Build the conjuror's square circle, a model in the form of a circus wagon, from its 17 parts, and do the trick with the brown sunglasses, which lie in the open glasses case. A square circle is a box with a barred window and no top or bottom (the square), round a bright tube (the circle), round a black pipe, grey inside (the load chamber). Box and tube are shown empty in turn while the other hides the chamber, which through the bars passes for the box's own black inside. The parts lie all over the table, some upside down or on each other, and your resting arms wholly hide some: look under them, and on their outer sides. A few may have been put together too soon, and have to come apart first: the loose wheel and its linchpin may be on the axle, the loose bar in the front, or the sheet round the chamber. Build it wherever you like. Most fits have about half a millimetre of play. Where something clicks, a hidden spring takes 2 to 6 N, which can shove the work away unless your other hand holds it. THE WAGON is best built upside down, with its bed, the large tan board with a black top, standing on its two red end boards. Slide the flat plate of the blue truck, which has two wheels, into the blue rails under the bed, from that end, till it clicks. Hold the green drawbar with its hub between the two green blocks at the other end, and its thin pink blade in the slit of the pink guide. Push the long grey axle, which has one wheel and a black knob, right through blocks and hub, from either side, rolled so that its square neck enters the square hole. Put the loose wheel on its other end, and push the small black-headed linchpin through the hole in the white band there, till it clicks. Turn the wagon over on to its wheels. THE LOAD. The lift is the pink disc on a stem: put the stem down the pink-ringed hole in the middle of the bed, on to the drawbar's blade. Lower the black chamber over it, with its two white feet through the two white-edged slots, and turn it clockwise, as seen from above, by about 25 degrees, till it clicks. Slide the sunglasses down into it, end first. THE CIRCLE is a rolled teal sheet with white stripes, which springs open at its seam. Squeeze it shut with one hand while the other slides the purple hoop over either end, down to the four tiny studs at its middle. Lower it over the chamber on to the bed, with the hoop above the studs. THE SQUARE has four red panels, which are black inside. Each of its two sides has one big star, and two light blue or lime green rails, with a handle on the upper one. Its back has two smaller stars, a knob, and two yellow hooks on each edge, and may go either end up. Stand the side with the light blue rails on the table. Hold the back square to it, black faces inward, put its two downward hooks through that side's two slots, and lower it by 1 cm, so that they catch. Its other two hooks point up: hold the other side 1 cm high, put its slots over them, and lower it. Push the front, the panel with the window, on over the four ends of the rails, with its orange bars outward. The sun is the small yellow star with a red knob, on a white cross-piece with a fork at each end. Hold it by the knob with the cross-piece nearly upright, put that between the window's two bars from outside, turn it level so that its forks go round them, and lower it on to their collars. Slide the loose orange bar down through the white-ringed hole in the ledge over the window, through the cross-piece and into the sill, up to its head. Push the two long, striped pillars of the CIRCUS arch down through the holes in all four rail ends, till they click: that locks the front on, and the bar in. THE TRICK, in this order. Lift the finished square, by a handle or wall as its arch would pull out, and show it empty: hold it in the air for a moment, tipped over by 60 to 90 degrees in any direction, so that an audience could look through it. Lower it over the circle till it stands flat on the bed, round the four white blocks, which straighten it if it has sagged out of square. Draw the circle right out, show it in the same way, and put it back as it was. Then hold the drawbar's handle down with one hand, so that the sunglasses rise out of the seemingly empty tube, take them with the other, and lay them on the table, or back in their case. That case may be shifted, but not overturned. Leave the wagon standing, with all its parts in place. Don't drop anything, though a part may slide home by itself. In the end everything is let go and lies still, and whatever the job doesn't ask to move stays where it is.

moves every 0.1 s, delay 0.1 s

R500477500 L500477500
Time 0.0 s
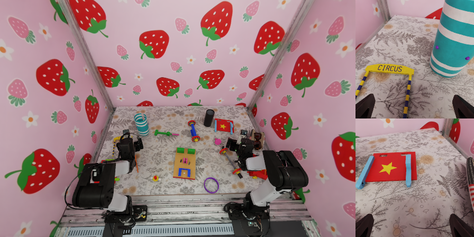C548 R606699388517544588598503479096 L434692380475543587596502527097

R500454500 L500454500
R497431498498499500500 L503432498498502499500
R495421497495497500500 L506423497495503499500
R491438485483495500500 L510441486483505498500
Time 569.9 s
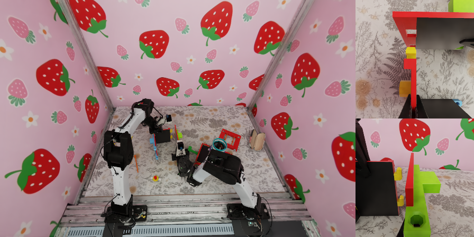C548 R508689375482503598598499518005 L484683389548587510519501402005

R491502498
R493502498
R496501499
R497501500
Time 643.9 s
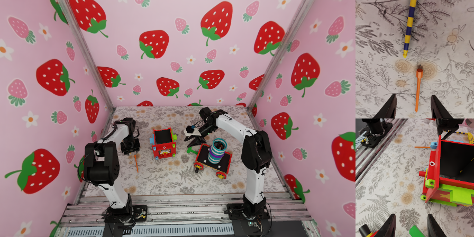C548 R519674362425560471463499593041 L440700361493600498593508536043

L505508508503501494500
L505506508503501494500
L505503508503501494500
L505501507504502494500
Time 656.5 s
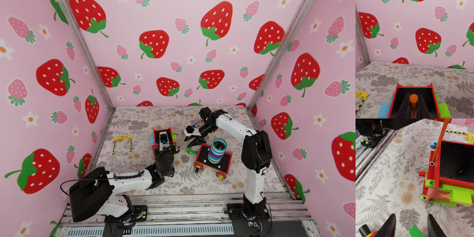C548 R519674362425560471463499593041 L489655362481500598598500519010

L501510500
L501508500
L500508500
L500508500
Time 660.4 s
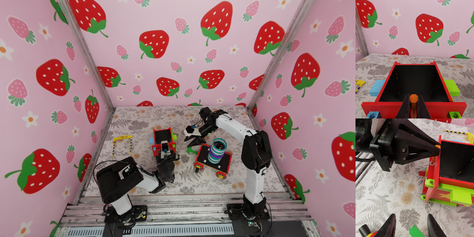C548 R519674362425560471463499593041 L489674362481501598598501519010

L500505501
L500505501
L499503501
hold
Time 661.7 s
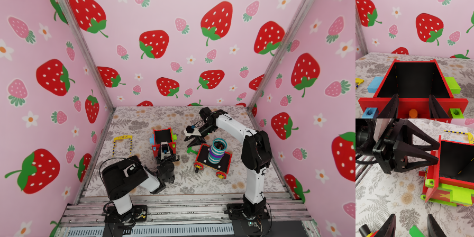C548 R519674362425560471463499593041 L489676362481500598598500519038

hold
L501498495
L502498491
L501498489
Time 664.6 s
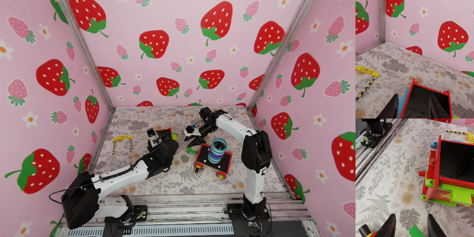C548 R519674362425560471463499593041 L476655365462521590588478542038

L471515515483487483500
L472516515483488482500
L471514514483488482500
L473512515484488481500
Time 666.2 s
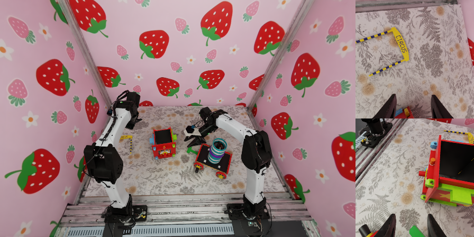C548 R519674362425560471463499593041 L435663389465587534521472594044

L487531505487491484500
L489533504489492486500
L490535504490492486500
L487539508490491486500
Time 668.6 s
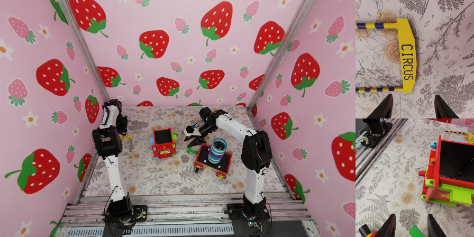C548 R519674362425560471463499593041 L417699401499600503484496599052

L498510495496498498500
L499507496497499498500
L500502498
hold
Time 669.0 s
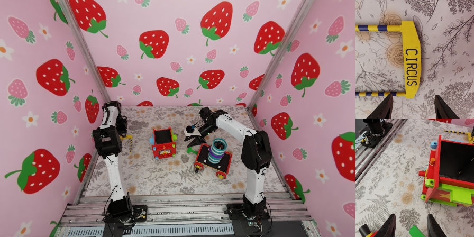C548 R519674362425560471463499593041 L417702400501600500482501598052

hold
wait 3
L500507500
L501513500
L501518500499500501500
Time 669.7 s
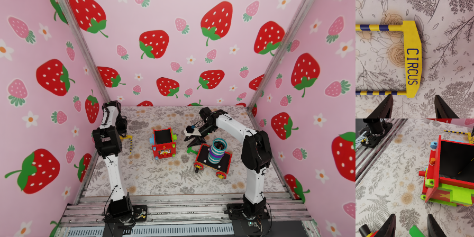C548 R519674362425560471463499593041 L417702400502600500482501598052

L501519501
L500516503
L499516501
L499515501
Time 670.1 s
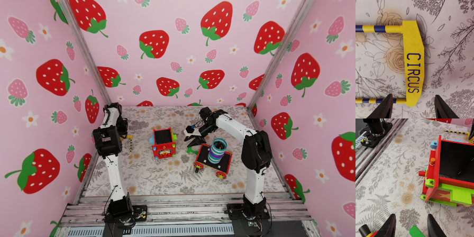C548 R519674362425560471463499593041 L417706399502600499482501598052

L499514501
L499514501
L499515500
L499512500
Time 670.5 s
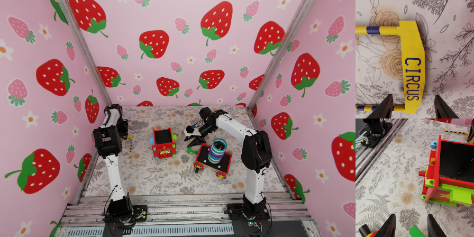C548 R519674362425560471463499593041 L417710399502600499482502598052

L499509501
L499506501
L500506500
L500505499
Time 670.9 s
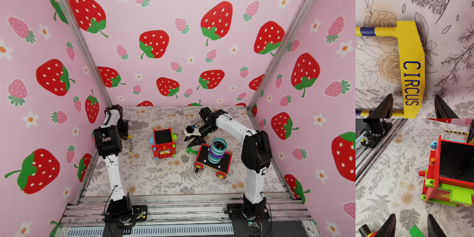C548 R519674362425560471463499593041 L417711400502600499482501598052

L499505499
L499504499
L499502499
hold
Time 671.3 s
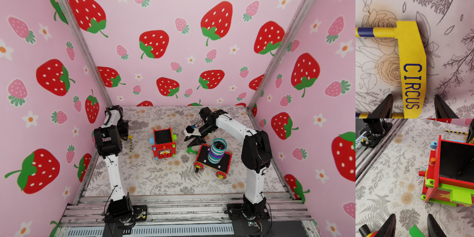C548 R519674362425560471463499593041 L417712400502600499482501598052

hold
hold
hold
hold
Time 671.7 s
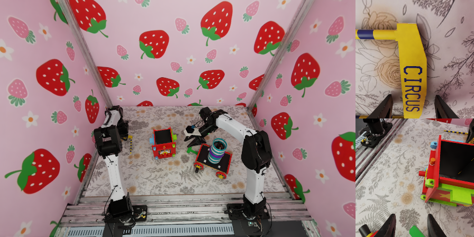C548 R519674362425560471463499593041 L416712399501600499482501598052

hold
L500499500500500500460
L500499500500500500460
L500499500500500500467
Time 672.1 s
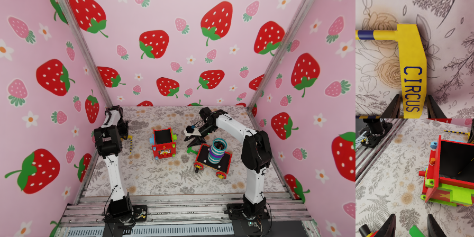C548 R519674362425560471463499593041 L416712399501600499482501598024

L500499500500500500478
L500499500500500500478
L500499500500500500478
L500496500
L500492500
L500481500
L500470500
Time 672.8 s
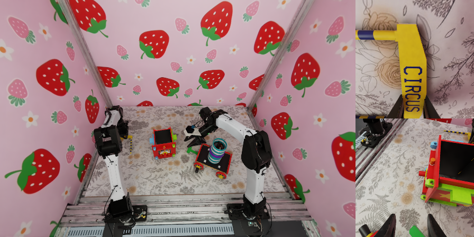C548 R519674362425560471463499593041 L416712399501600499482502598023

L500473501
L500483498
L502494494
L501495495
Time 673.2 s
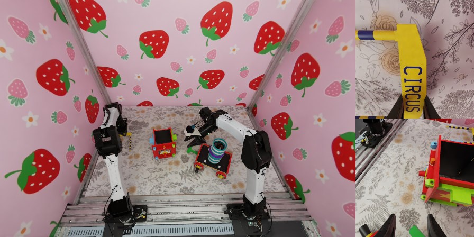C548 R519674362425560471463499593041 L416706401500600500482500598023

L501496497
L501495498
L500495499
L500496501
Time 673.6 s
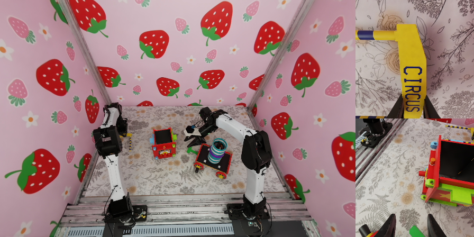C548 R519674362425560471463499593041 L416706399501600498482502598023

L500496502
L500496502
L500498501
hold
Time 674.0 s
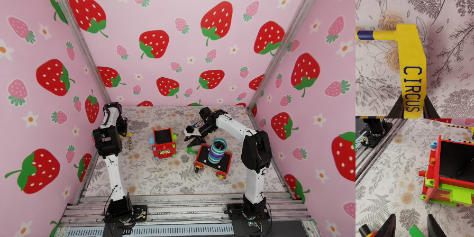C548 R519674362425560471463499593041 L416705399501600498482502598023

hold
R497497503499503504500 L507487497504500501490
R494494505498505507500 L514474493508500501490
R492491507497506510500 L520464491512500502490
R490485508498507512500 L522451496517500503490
R489479510498508514500 L521447501520500504490
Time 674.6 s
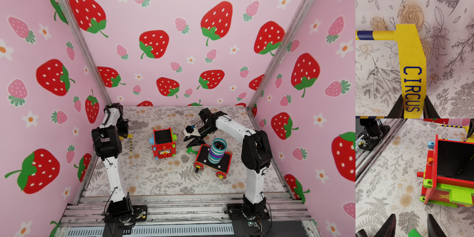C548 R518676363422556472466500594041 L421701395500600500482500598023

R489477510499508514500 L519452500519500503490
R488475510499508515500 L519458498518499503490
R488475510499508515500 L519460497517499503490
R488475509499508515500 L519460497517499503490
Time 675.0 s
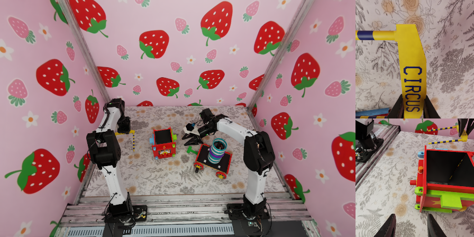C548 R515674365415547477474501597041 L428686392498599516483484597023

R490477508500506512500 L519457498518499503490
R493479506502503510500 L519456497518499503490
R495481504503501507500 L518457497518499503490
R497485501503500505500 L518457497518499503490
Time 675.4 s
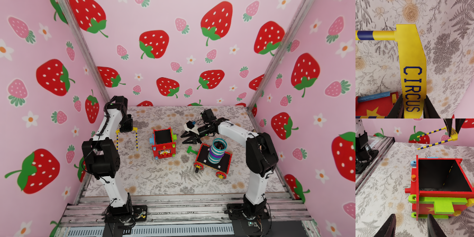C548 R513671367410540481480501598041 L435674388495596529484471594023

R499487499502500504500 L518458496518499503490
R499487498502500504500 L518458496517499503490
R499489498502500503500 L518457496518498503490
R499493499 L518457497518498503490
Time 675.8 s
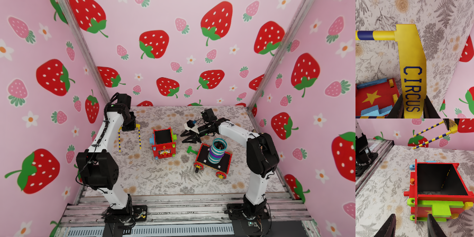C548 R513669367409538482481500598041 L442661385493591542485458589023

R500497500 L518458496518498502490
L520459495520498502490
R500502500 L522461494521498503490
R500503500 L521465495521498503490
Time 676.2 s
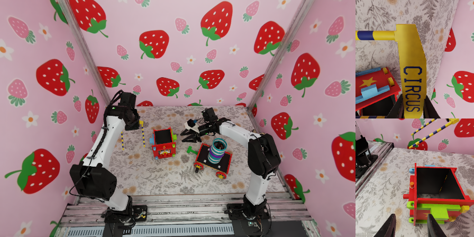C548 R512667367408536483481498598041 L450650381491584554487445583023

R500502500 L524467496524497503490
R500502500 L526470496526496503490
R500502500 L519476499522496502490
R500502500 L521477500525496501490
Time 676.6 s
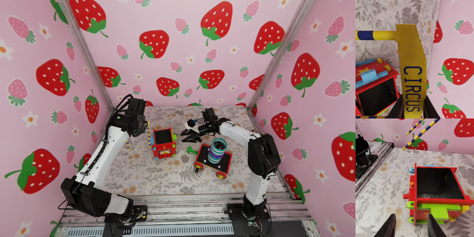C548 R512667367408536483481498598041 L460644375489574566491433574023

R500502500 L523478499528495501490
R500502500 L530483494531496502490
L535481492534496500490
L532480494536494499490
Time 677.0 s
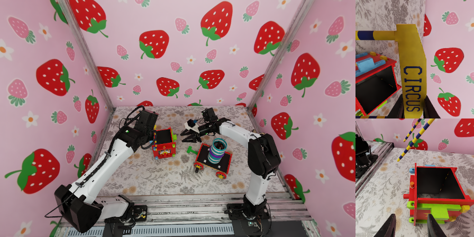C548 R512667367408536483481498598041 L472645368488558580498419559023

L531480494536493498490
L527479495534492497490
L522477495532492495490
L517476496529492495490
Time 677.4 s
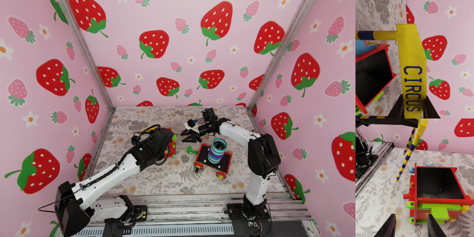C548 R512667367408536483481498598041 L484647364487536592503407537023

L514477495526493495490
L508478497520494495490
L507482498517495496490
L507486498514495497490
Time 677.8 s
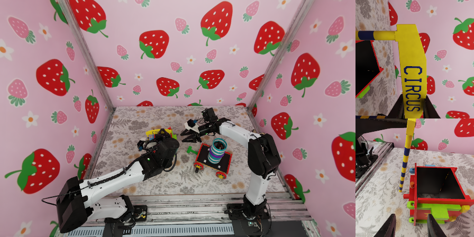C548 R512667367408536483481498598041 L488644362485520597501402521023

L508491496513497497490
L506492497510498497490
L504492498509498497490
L504491498509498497490
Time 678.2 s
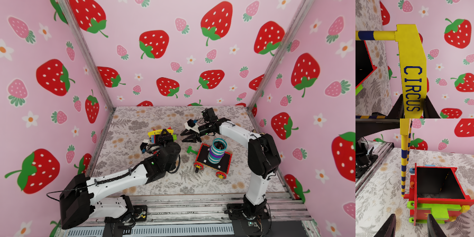C548 R512667367408536483481498598041 L491644361483512598501401512023

L506494496508499498490
L507496495508499499490
L506495496508499498490
L503494498506499497490
